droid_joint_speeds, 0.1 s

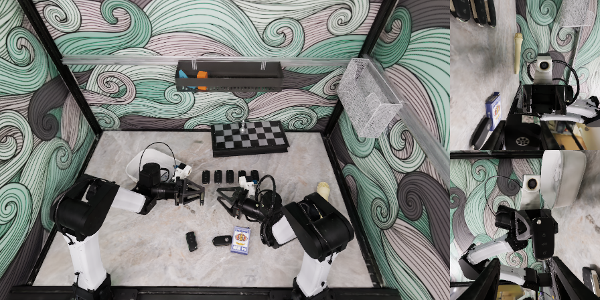R joints 25 103 21 80 -40 90, 295 -48 152, 42 91 -1, -2 0 -100, 51. L joints -19 113 45 48 68 -70, 322 23 124, 2 -99 -12, -3 -12 99, 33. Camera -127 -63 887, 65 0 -76, 1 -100 0

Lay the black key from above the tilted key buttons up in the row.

[0.00, 0.00, 0.00, 0.00, 0.00, 0.00, 0.45, -0.11, 0.11, 0.05, 0.30, -0.12, -0.37, 1.00]
